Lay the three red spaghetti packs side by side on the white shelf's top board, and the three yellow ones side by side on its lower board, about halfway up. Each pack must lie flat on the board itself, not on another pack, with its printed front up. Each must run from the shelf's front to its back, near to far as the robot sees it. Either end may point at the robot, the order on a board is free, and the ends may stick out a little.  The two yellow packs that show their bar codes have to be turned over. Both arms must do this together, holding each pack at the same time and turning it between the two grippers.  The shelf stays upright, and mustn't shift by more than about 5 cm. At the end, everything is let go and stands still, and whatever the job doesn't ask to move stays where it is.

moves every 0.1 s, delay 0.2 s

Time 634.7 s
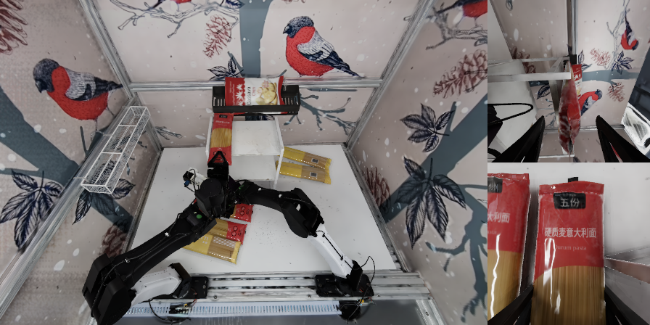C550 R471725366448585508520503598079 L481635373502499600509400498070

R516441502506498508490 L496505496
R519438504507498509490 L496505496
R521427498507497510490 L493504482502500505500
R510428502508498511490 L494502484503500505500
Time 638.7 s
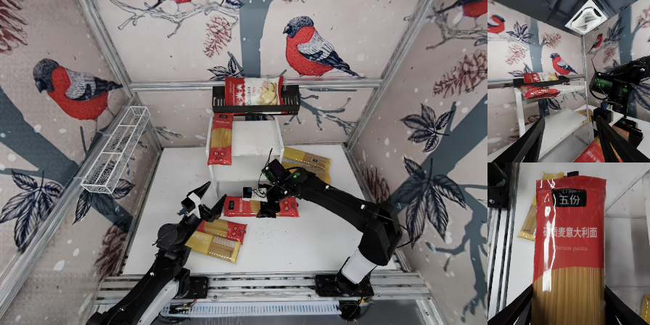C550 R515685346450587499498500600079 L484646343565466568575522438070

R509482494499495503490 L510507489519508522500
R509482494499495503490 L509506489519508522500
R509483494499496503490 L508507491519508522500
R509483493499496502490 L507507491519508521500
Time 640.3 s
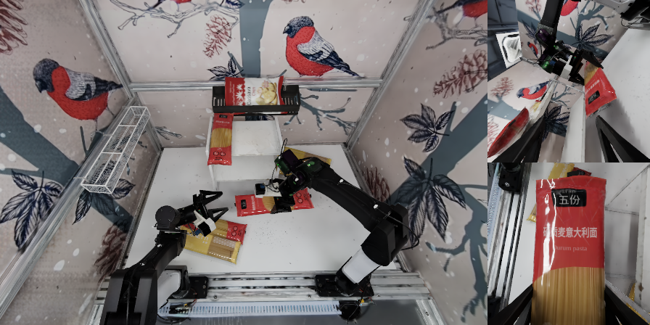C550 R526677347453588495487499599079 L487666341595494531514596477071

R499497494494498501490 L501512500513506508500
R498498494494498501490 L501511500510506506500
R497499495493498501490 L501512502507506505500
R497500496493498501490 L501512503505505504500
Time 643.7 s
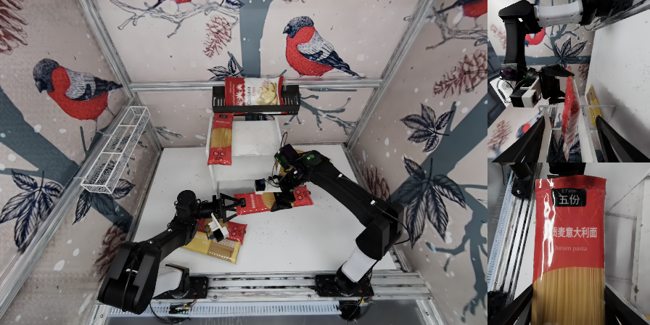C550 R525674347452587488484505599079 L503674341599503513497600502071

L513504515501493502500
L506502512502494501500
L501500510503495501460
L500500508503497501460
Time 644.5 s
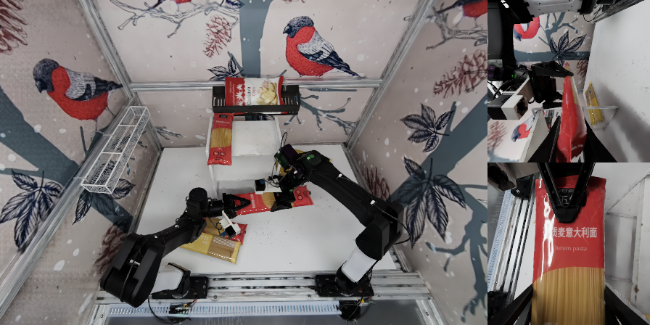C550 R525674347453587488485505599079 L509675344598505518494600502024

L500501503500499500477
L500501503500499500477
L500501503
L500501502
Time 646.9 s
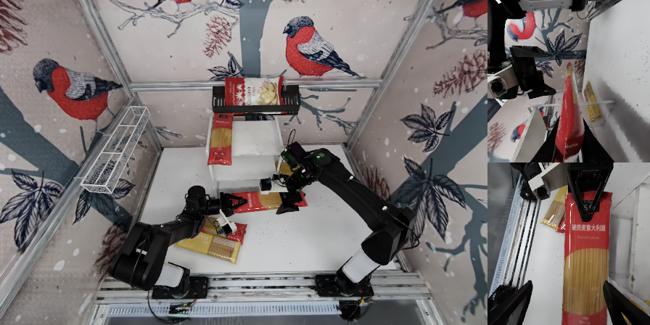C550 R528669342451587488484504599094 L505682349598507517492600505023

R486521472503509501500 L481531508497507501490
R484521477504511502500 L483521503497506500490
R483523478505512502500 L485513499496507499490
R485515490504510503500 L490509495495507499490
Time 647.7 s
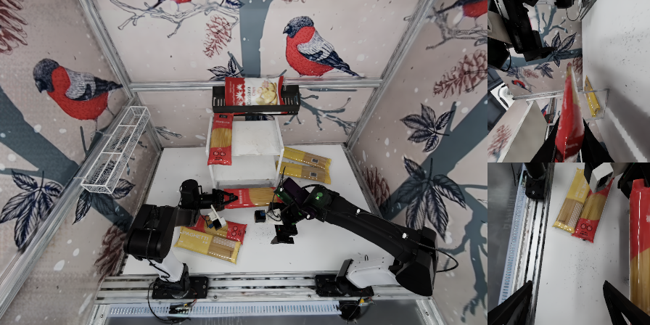C550 R523682321451587494492502600094 L496685356599505512493599516023

R482512499504509504500 L496467489488497499490
R482509504504509505500 L498471490485495499490
R485506506504508504500 L498487495482495500490
R485505506503507504500 L500488498482493500490
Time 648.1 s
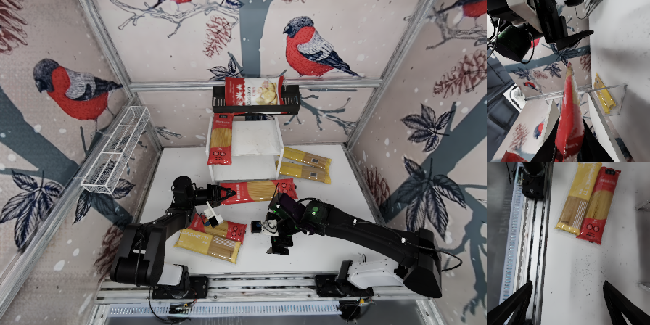C550 R520689315451587497497501600094 L495666352599501513496597526023

R484505507503507504500 L502486499482491499490
R483508506503507503500 L503479498484488499490
R486508505502505502500 L503484501485489499490
R484510507502505502500 L504482503486488498490
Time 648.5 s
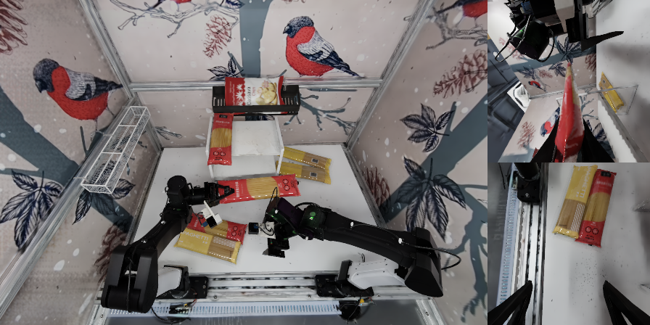C550 R517690315449586500500500600094 L495658348599499516497597525023

R483512509501506502500 L505483506485487497490
R481514508501506502500 L506479507485484496490
R483512507501505501500 L504483510486485497490
R481510509502505502500 L504479512488484496490
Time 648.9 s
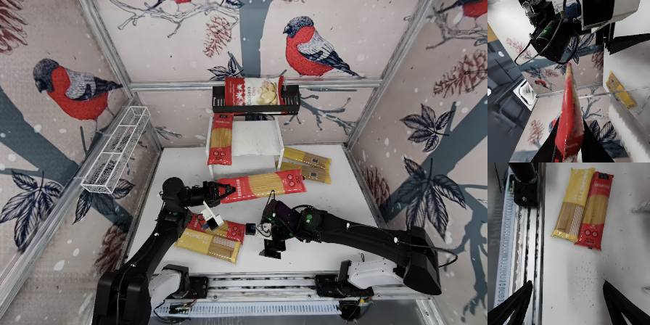C550 R514692315448585502503500600094 L497647343598496519499596527023

R479510511502505502500 L504478514488482495490
R477511512502506502500 L505474515488480493490
R480509511502505502500 L502480516489482494490
R476507514502505503500 L501475520490479493490
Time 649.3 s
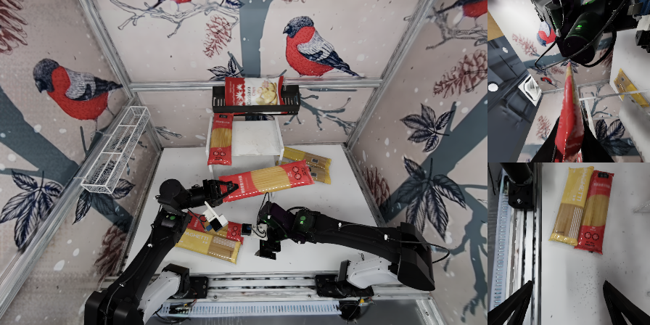C550 R511695316448585503505500600094 L500636340597490524503596528023

R471506517502506504500 L501472524490476492490
R467506518502506505500 L501468525491474490490
R462505521502506505500 L498464530492470489490
R459503523502506506500 L494462535493466488490
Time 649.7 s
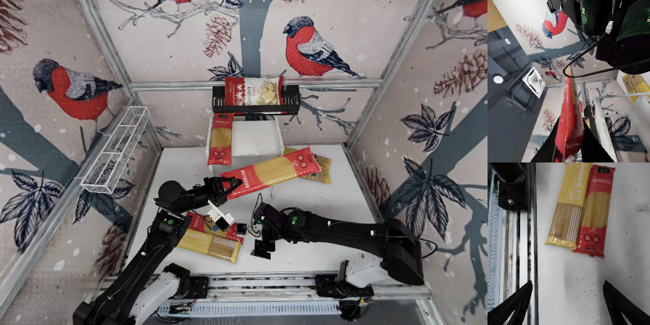C550 R506700319449586503508501600094 L504625339592483534507596527023

R457503525502506507500 L491466542492464489490
R459505525502507506500 L488472547492462489490
R461505525502507506500 L487481551492461491490
R462504526502507506500 L486487552491461492490
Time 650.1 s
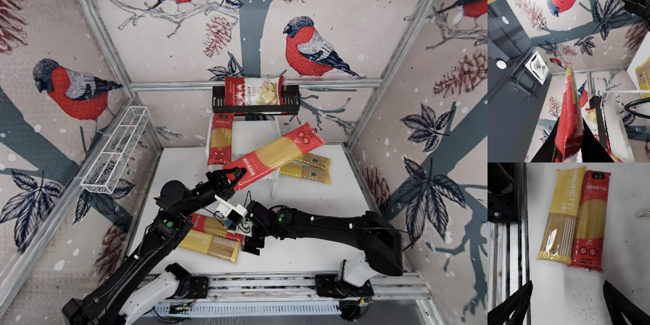C550 R496703323447585504511502599094 L505614344581477554510596526023

R463504526502506506500 L485491550492462493490
R465504525502506505500 L483491546493463493490
R466505525501506505500 L482490542495464493490
R468506525501506505500 L482488538496465493490
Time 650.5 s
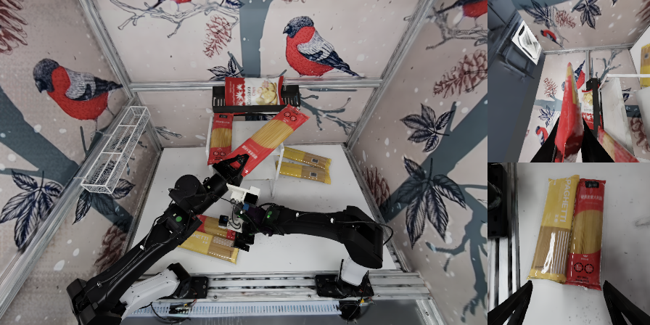C550 R489705327446584505514502599094 L506616355564482574505598519023

R470506525501506505500 L482489535497466493490
R471507524501506505500 L483491533497467493490
R472506524501505505500 L482494531497467494490
R474506522501505504500 L483494528498468494490
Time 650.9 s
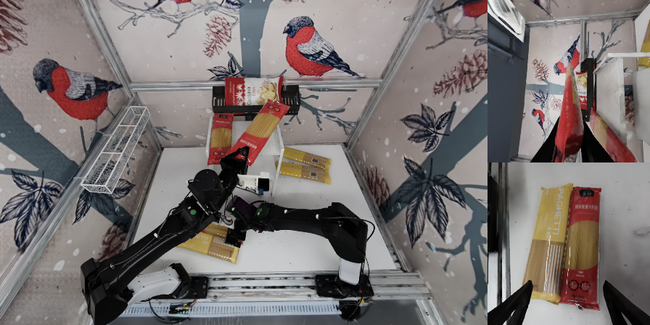C550 R481707332444583506516503599094 L505619365542489590499599512023

R479504519501504504500 L483490520500475493490
R482504517501504504500 L483489515502478493490
R484505515501504504500 L484487512503480493490
R484505515501504504500 L486486511503481492490
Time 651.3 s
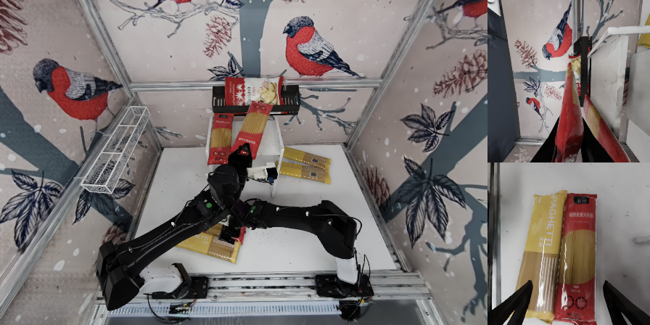C550 R477709335444582507518504598094 L503624372521495598494600506023

R484505515501504503500 L489487510503483493490
R486503514501504503500 L490488506503487493490
R487503514501504503500 L490489506503488494490
R489504513501504503500 L491491506502489494490
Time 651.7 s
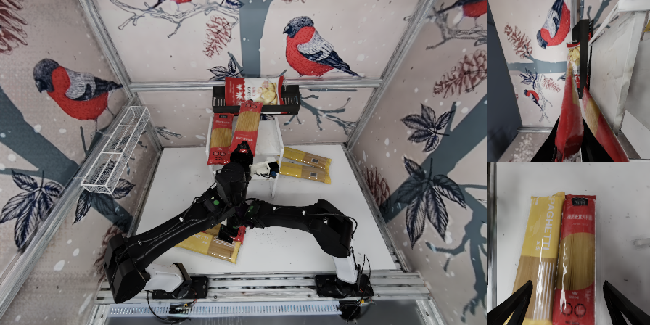C550 R475709336443582507518504598094 L501625375509496600494600505023

R488506513501503503500 L493492507502488495490
R488506514501503503500 L494494507501488495490
R488505513501503503500 L495494504502490495490
R489503512501503503500 L494493502502492495490
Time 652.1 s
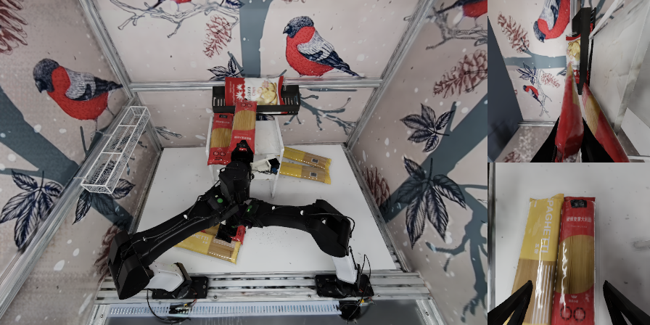C550 R474710336443582508519504598094 L500625377501496600494600504023

R489501511501503503500 L494492500502494495490
R490501511501503503500 L495491500502495496490
R491502511501503503500 L496492500502496496490
R493504509501503502500 L496492500502496496490
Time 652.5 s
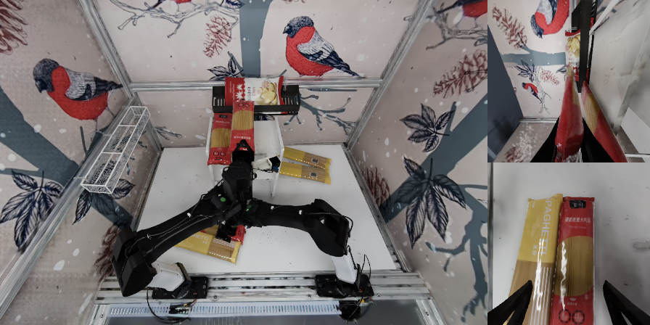C550 R473710337443581508519504598094 L500626378499496600494600504023

R496502506 L497493501502496496490
R497499504 L498496501501497497490
R498497503
R499498502 L500502500
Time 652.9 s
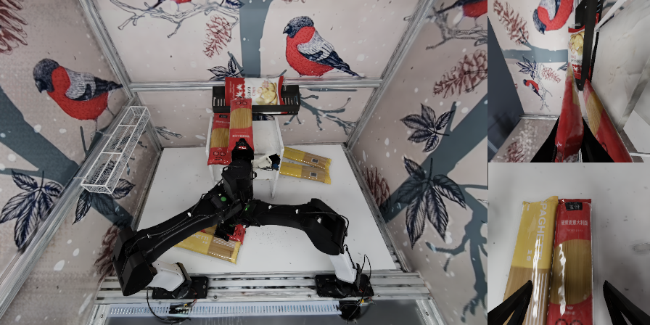C550 R472712339442581509521504598094 L499623378495494600498600506023

L501503500
L502503500
L502503500
L502503500
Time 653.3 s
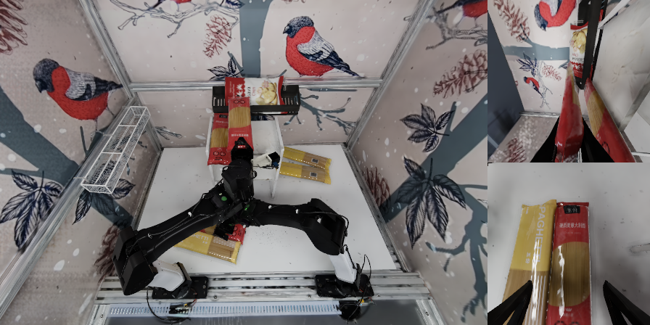C550 R471711340441580510522503598094 L498623378494494600499600506023

L502503500
L502503501
L501503501
L501503501
L501502500
L501502500
R497507504 L503506505
R493513509499501500500 L506509510
R490520511500502500500 L506516510
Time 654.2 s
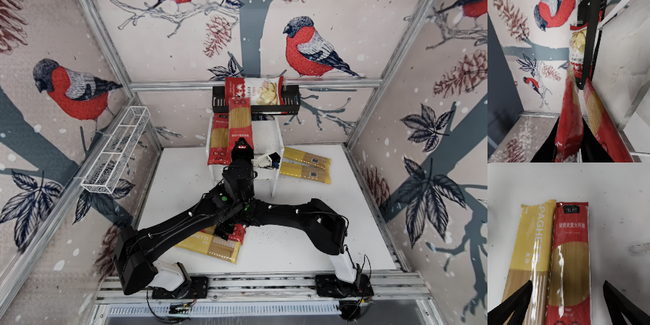C550 R471712340441580510522503598094 L499624378494494600498600506023

R489525512500503500500 L505519508
R490525508 L500520504500501499490
R489522507 L495524502499499499490
R491512505 L494519502
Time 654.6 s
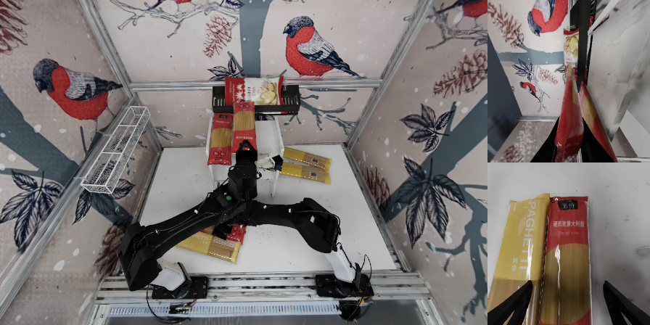C550 R469719342443581511523504597094 L502629380496496600496600503023

R493512502 L493519501
R495514499 L493517501500498498490
R495515499 L494518501
R496518498 L494517501499498499490
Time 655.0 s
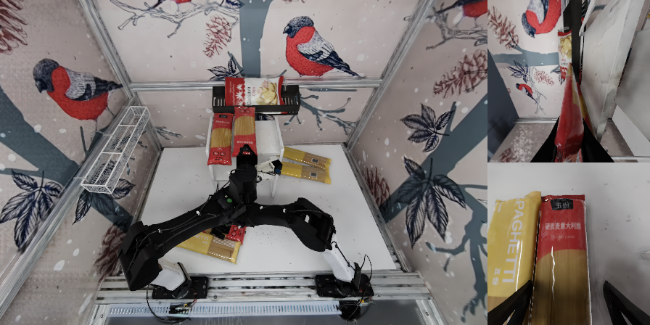C550 R466721344441580513525502597094 L502635380497499600494600501023

R497520497 L494514502
R497522497 L494513502
R500521497 L494512502
R501523497498500497500 L493512502500498499490
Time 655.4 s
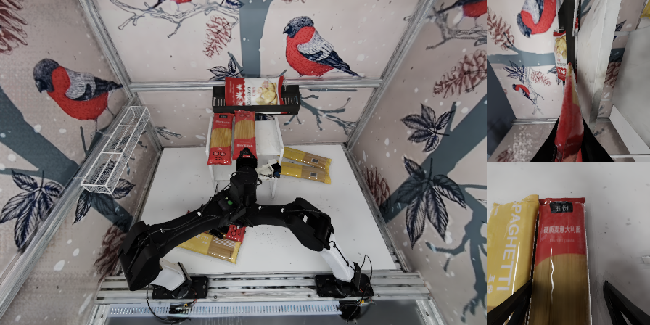C550 R465721345440579514525502597094 L502638379497500600494600500023

R502525497498500497500 L493512502
R501527496498499497500 L493513501
R502527496498499496500 L493512501500497499490
R504525496498500495500 L493509501
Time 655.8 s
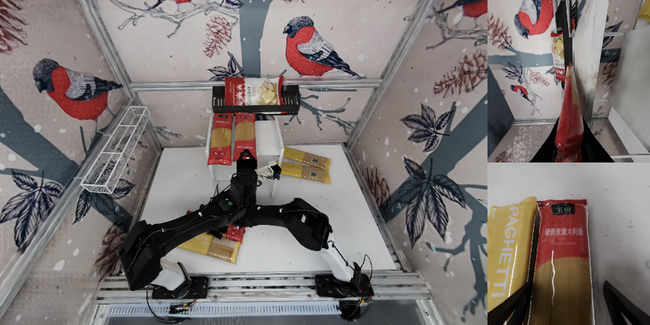C550 R463723345438577513524503597094 L502641379497501600493600498023

R506524495498500494500 L493506501
R508523495498500494500 L493506501501497499540
R508523496498500494500 L493506501501497499540
R508522496498500494500 L493507501500497500540
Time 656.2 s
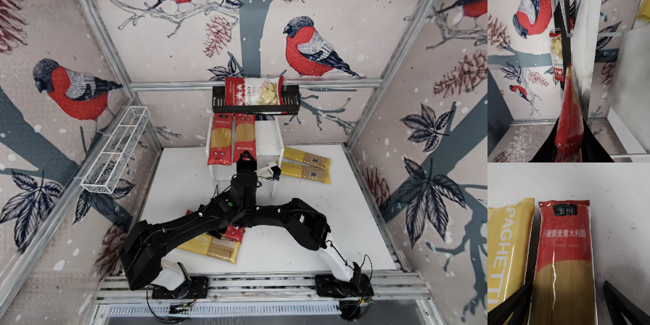C550 R462723346437577513524504597094 L502640380497499600497600501045

R508521496498500494500 L494518501496498506512
R508517495498500495500 L495520501494498507506
R508513495498500495500 L498521501494499508500
R508513495498499495500 L500517500494499507500
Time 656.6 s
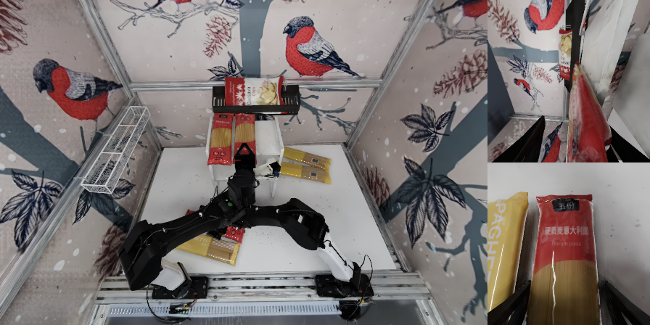C550 R462725346438577513525504597094 L501638380495496600501600504070

R508513495498499495500 L500515500495500507500
R508513495498500496500 L501512500495500506500
R508513495498500496500 L501509500497500504500
R508513495498500495500 L501504500498500502500
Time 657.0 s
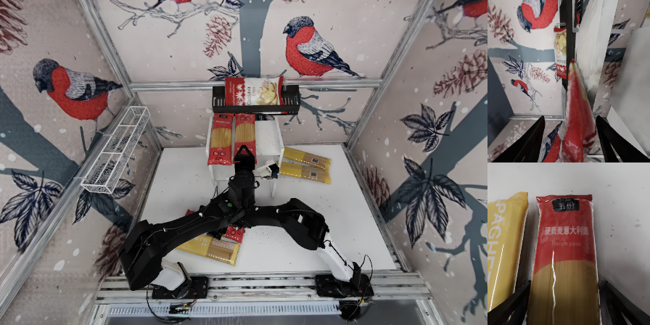C550 R462725346438577513525504597094 L500642380495499600497600501070

R508513495498499495500
R508513495498500496500
R508512495498500496500
R507512495498500496500 L501498500
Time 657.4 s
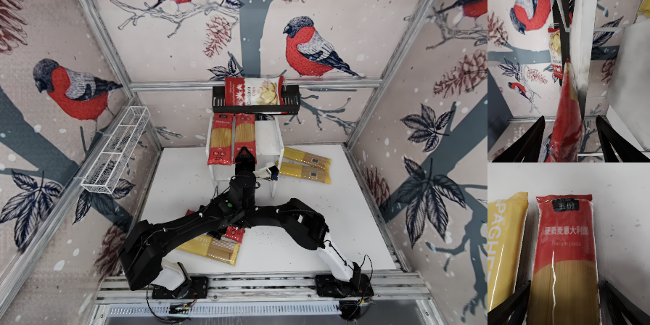C550 R462725346438577513525504597094 L500643380495501600494600498070

R508512495498500496500 L501497500
R507512495498500496500 L501497500
R507512495498500496500 L501498500
R507512495498500496500 L500497500
R507512495498499496500 L500497501
R507512495498499496500 L500498501
R507512495498500496500 L501498500
R507512495498500496500 L501498500
R507512494498500496460 L516497499498504499500
R507512492498500496460 L530497498494508498500
R508513494498500495460 L542499496491511498500
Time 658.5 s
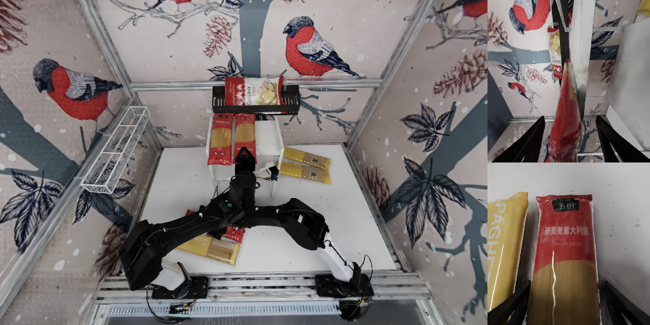C550 R462725345438577513524504597080 L500643380494501600495600498070

R508512494498500495460 L549507494487514500500
R508512494498500495460 L537517493486515503500
R508512494498500495460 L523522492487515505500
R504498496500500498490 L506522492489512505500
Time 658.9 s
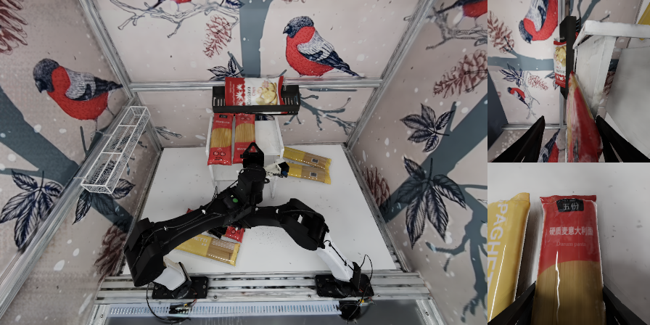C550 R462725345438577513525504597076 L513638378507508599500600492070

R499484498501500501490 L496516492492510504500
R495470500502500503490 L488509491495508502500
R495468500502500503490 L488508494496506502500
R492456501503499505490 L494510496497505503500
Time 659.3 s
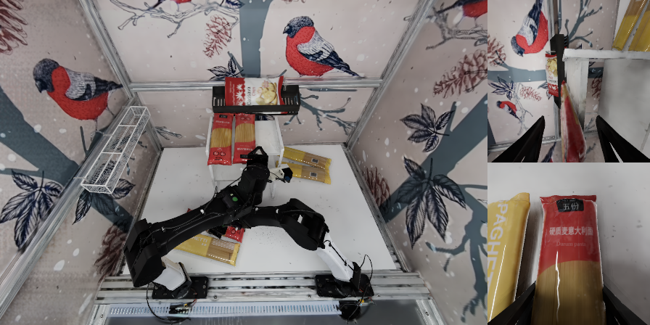C550 R462725345438577513525504597076 L513641376514514598498599486070

R489444502504499508490 L500512498497504503500
R486432504505499511490 L501514498497503503500
R482420505506499514490 L500513498497502503500
R481420505506499515490 L499512499497502503500
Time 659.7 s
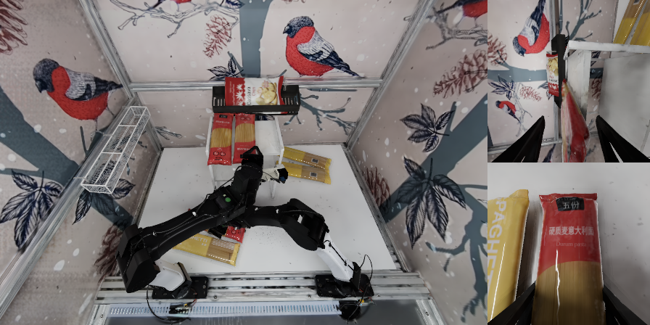C550 R463725345441580512525504597076 L511640376517515597498599486071

R481421506507499516490 L499509499498501503500
R479421507507499517490 L499505499
R478422507508499518490
R477422507508499518490
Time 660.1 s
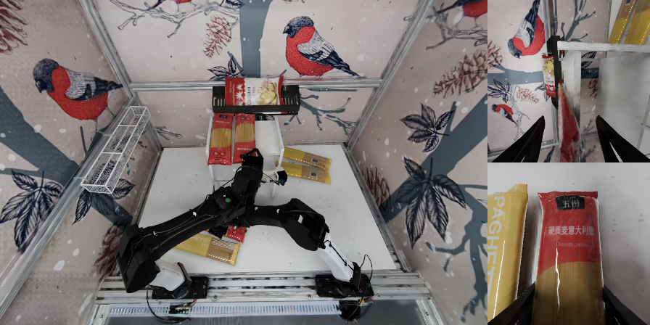C550 R464725345443581512525504597076 L511644375517517597495598483071

R477422508508499518490 L500498499
R477423508508499518490
R476425509508499519490
R476429510508499519490
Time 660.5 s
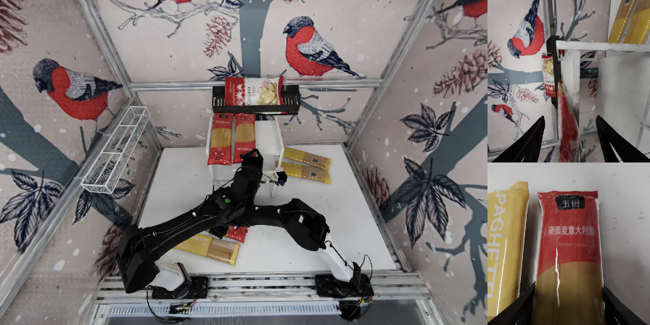C550 R464724344444582512525504597076 L511643375517517597495599483071

R489438507509499516490
R502453505509499513490
R520470499510500509490
R535486495510501504490 L499499501
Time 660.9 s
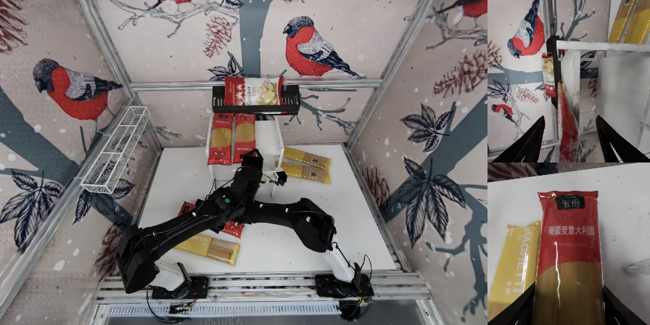C550 R461705346433572517525500597076 L511643375518517597495599483071

R537498496510502501490
R536498497510502502490 L491499497501501500500
R535493497512502504490 L484499494
R534490496512502505490 L479499493502502500500
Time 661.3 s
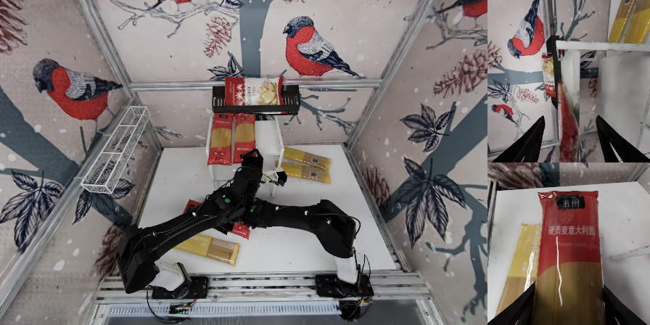C550 R474702341432570522524494597076 L510644375518517597494598483071

R535487497511501505490 L476496492505503499500
R535487499511500505490 L476496491506505498500
R529492501509500504490 L482497493506505498500
R532495503507498502490 L486493494508506497500
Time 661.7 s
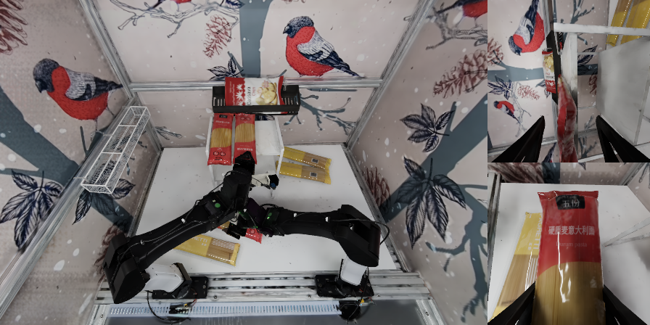C550 R486697336430567526523487596076 L500645371519515597493599486071

R535496508506497500490 L489491493510508496500
R541497508504495498490 L488494492511509496500
R535499507502494497490 L483492484510510496500
R528504503500493496490 L480488477510511495500
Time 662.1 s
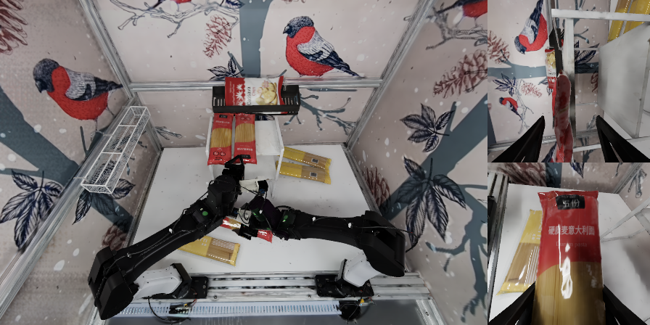C550 R497691338428564528522482596076 L494646369524509597493599492071

R521511499498492494490 L480487473509511495500
R521514499496491492490 L482492469508514496500
R523511501495490491490 L485501468507517497500
R520505503495491493490 L490508471505518499500
